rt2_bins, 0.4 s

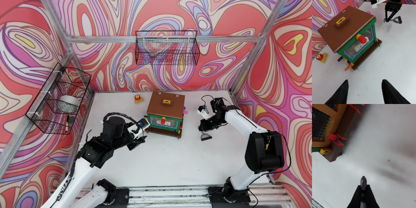R 333 -211 106, 15 37 -92, 35 -89 -31, 8. L 222 129 279, 58 -58 -58, -80 -55 -25, 49. Camera -119 63 905, 63 -1 -77, -2 -100 -1

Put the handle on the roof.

0 101 154 140 153 153 129 255 128 110 129 155 115 102 116
